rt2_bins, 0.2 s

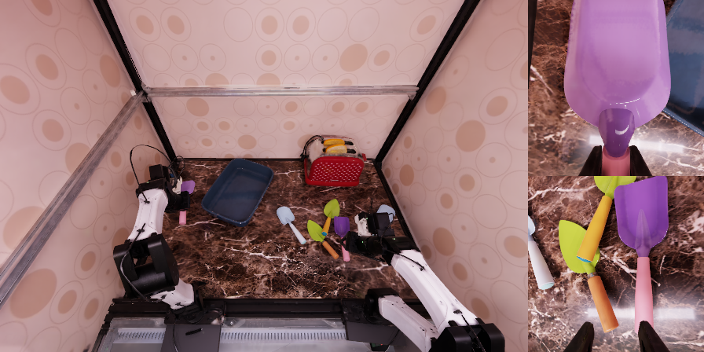R 215 -253 102, 41 24 -88, -15 -93 -32, 38. L 342 385 166, 37 -4 -93, 13 -99 10, 19. Camera -120 67 905, 64 0 -77, 0 -100 0

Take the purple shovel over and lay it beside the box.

0 127 126 122 125 131 130 146 131 136 99 132 137 122 255
